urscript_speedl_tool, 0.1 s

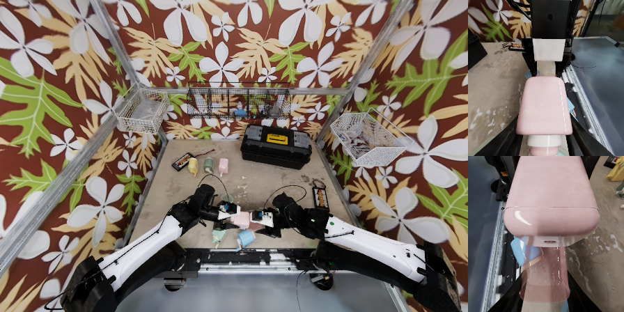R 105 678 163, -68 73 5, 8 0 100, 53. L 14 639 175, 88 46 -8, -8 -1 -100, 54. Camera 795, 0 78 63, 100 0 0

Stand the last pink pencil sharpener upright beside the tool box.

speedl(in_tool([0.000, 0.000, 0.000, 0.00, 0.00, 0.00]), a=5) # right
rq_move(223) # right
speedl(in_tool([-0.003, 0.004, -0.001, -0.01, -0.01, -0.02]), a=5) # left
rq_move(219) # left
